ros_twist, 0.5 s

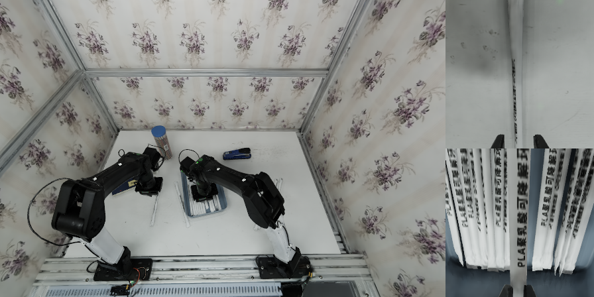R 248 6 68, -4 0 -100, 26 -97 -2, 7. L 281 237 63, -1 0 -100, 1 -100 0, 20. Camera -128 -52 861, 64 -2 -76, -2 -100 1

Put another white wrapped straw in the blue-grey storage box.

right_twist: {linear: {x: -0.001, y: 0.000, z: 0.000}, angular: {x: 0.00, y: 0.00, z: 0.01}}
right_gripper: {position: 0.005}
left_twist: {linear: {x: 0.000, y: 0.000, z: 0.000}, angular: {x: 0.00, y: 0.00, z: 0.00}}
left_gripper: {position: 0.021}
